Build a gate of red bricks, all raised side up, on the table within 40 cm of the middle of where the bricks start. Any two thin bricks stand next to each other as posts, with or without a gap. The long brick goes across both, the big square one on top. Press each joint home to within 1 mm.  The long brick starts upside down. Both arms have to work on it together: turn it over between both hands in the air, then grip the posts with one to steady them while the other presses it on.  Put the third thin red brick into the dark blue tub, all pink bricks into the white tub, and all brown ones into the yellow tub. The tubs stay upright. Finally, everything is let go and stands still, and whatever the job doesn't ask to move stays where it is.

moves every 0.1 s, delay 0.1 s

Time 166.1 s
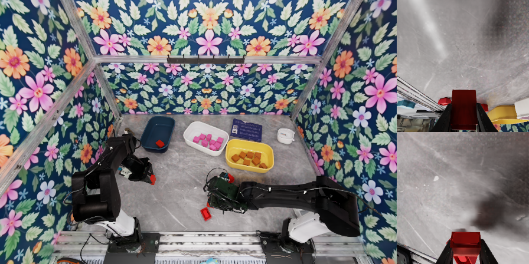C549 R515708326461588527590542492031 L448696346540591493516501599031

R468487519527481507490
R467486519527481507490
R466484518527481508490
R465483518527481509490
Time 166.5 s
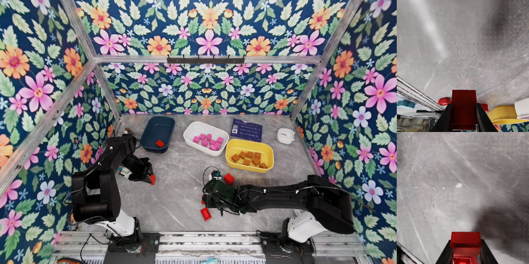C549 R508709330452580536588544521031 L448696346540591493516501599031

R465482517527481509490
R465481517527481509490
R465479517528481510490
R467479516526482510490
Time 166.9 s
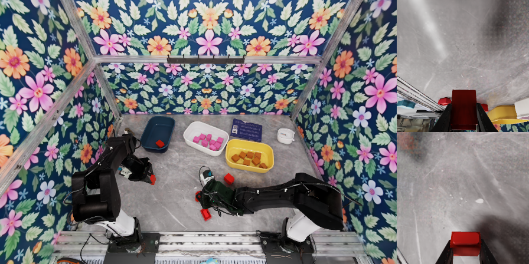C549 R500709333442570541580540545031 L448696346540591493516501599031

R470479515524483510490
R472478512520485510490
R479478510515490509490
R481480509513491509490
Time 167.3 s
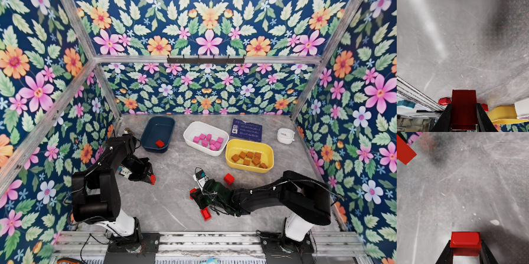C549 R494708336433561542570532564031 L448696346540591493516501599031

R483481508512492508490
R483484508512492508490
R483484508512492507490
R482483508512492508490
